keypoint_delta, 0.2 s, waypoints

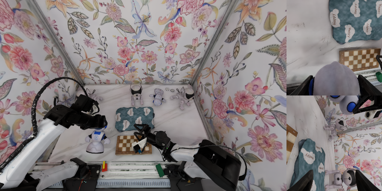R -47 648 259, -85 10 51, 6 -96 29, 74. L -255 578 265, 20 95 26, 98 -20 0, 77. Camera 796, 0 77 64, 100 0 0

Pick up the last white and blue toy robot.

R525506520498497511562519569 L534494464433491565511453579
